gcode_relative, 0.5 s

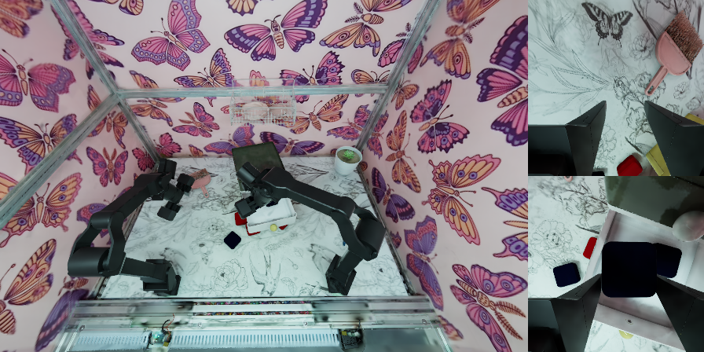R 249 -24 171, 32 19 -93, 54 -84 1, 54. L 307 298 107, 32 -1 -95, 87 -38 30, 45. Camera -133 -50 799, 63 0 -77, -1 -100 -1

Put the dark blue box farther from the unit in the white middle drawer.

T1 G91 G1 X-2.2 Y1.0 Z-54.1 A0.1 B-0.1 C0.0 S12.7
T2 G91 G1 X0.0 Y0.0 Z0.0 A0.0 B0.0 C0.0 S45.1
